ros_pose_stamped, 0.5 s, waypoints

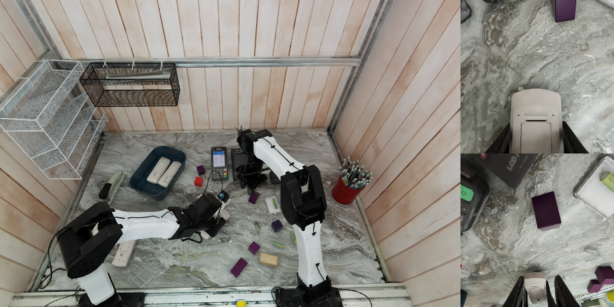R 357 -134 87, -14 15 -98, -75 -66 0, 32. L 268 -24 31, 45 -40 -80, -68 -74 -1, 48. Camera -138 -68 891, 64 -1 -77, -2 -100 -1
right_pose: {position: {x: 0.3575, y: -0.1336, z: 0.0874}, orientation: {x: -0.905, y: 0.413, z: 0.094, w: 0.042}}
right_gripper: {position: 0.0321}
left_pose: {position: {x: 0.2680, y: -0.0237, z: 0.0313}, orientation: {x: 0.883, y: -0.346, z: 0.296, w: 0.111}}
left_gripper: {position: 0.0485}

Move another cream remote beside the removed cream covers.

right_pose: {position: {x: 0.3575, y: -0.1336, z: 0.0876}, orientation: {x: -0.905, y: 0.412, z: 0.094, w: 0.042}}
right_gripper: {position: 0.0319}
left_pose: {position: {x: 0.2783, y: -0.0448, z: 0.0244}, orientation: {x: 0.858, y: -0.386, z: 0.310, w: 0.139}}
left_gripper: {position: 0.0364}
